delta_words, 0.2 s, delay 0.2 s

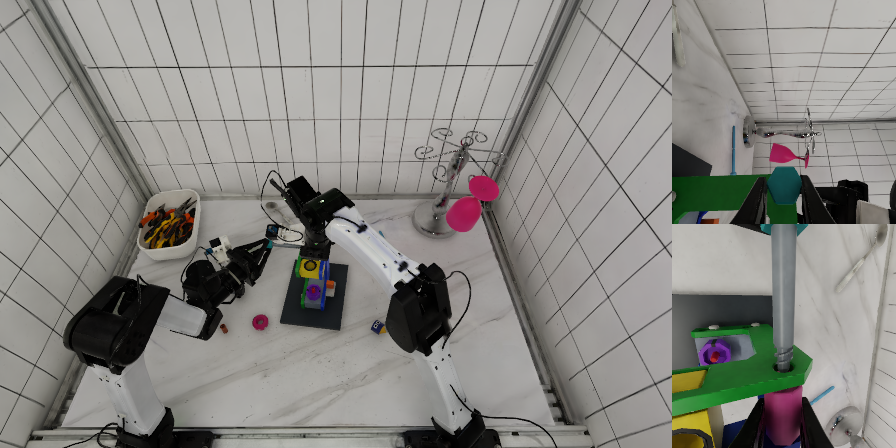R -57 714 534, -11 93 36, 12 -34 93, 25. L -185 725 544, 61 -2 79, -1 -100 -2, 23. Camera 893, -1 76 65, 100 1 0

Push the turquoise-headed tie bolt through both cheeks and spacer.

R right 0 close 25 L right 15 up 2 near 2 tipaway 0 close 23
